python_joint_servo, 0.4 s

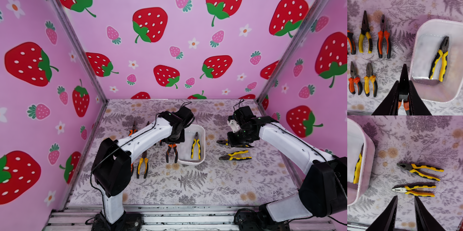R joints 13 90 68 -54 1 2, 328 -238 122, 26 4 -96, 16 -99 0, 37. L joints -40 110 93 -60 -13 -39, 340 68 133, 29 4 -96, 1 -100 -4, 18. Camera -49 63 797, 64 0 -77, -1 -100 -1
right.servo_j([0.219, 1.577, 1.186, -0.941, 0.019, 0.041])
right.gripper.move(0.037)
left.servo_j([-0.704, 1.915, 1.622, -1.054, -0.227, -0.679])
left.gripper.move(0.018)

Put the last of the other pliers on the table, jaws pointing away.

right.servo_j([0.469, 2.018, 1.750, -1.216, 0.151, 0.481])
left.servo_j([-0.568, 1.722, 1.153, -0.747, -0.173, -0.530])
left.gripper.move(0.000)
